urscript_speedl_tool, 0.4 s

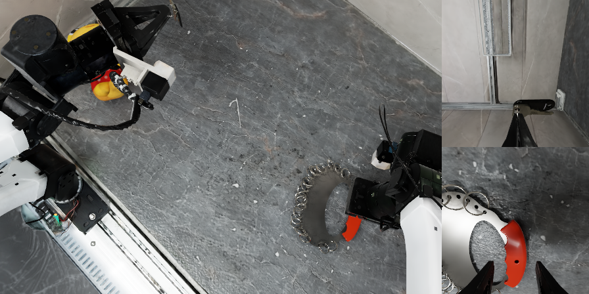R 280 713 70, 1 100 2, 95 0 -30, 46. L -93 482 342, 81 2 58, -1 100 -2, 2. Camera 750, 0 97 26, 100 0 0

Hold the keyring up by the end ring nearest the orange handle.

speedl(in_tool([-0.003, 0.001, 0.003, 0.00, 0.00, 0.00]), a=5) # right
rq_move(131) # right
speedl(in_tool([0.000, 0.000, 0.000, 0.00, 0.00, 0.00]), a=5) # left
rq_move(255) # left
